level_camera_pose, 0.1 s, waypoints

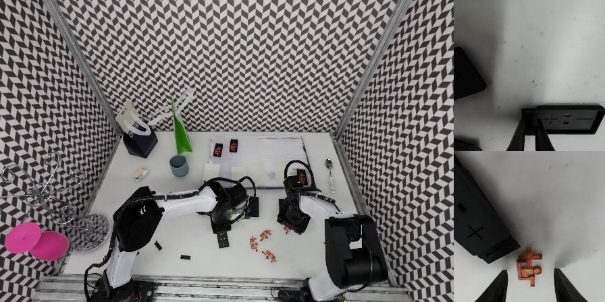R 224 862 338, 0 100 2, 84 1 -54, 46. L -39 861 337, -1 100 0, 19 1 -98, 12. Camera 881, -1 77 64, 100 2 0
R556715334500600502584501446046 L490715334499600500519501402012

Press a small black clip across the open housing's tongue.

R555717334500600499585499447046 L488722333499600500518500402004
